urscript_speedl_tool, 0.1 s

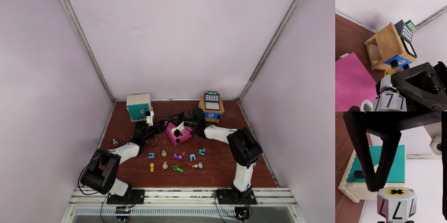R 6 685 512, -94 14 31, -10 -99 12, 17. L -26 679 483, 73 12 67, 47 -81 -36, 66. Camera 873, -1 77 64, 100 2 0

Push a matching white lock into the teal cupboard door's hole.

speedl(in_tool([0.000, 0.000, 0.000, 0.00, 0.00, 0.00]), a=5) # right
rq_move(254) # right
speedl(in_tool([-0.001, -0.004, 0.005, 0.00, 0.00, 0.00]), a=5) # left
rq_move(78) # left
